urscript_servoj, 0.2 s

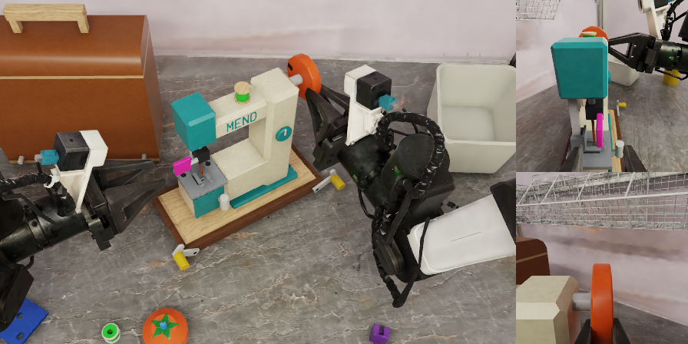R joints 20 110 40 79 -11 2, 448 -107 204, 85 51 16, 52 -86 0, 14. L joints -11 96 23 73 48 1, 334 111 171, 52 -86 0, -86 -52 -1, 28. Camera -29 0 681, 59 -4 -81, -2 -100 4
servoj([0.3459, 1.9226, 0.7057, 1.3824, -0.1932, 0.0397]) # right
rq_move(216) # right
servoj([-0.1894, 1.6734, 0.4057, 1.2745, 0.8375, 0.0150]) # left
rq_move(178) # left

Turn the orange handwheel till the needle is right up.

servoj([0.3404, 1.8808, 0.6748, 1.3622, -0.1933, 0.0340]) # right
rq_move(253) # right
rq_move(177) # left
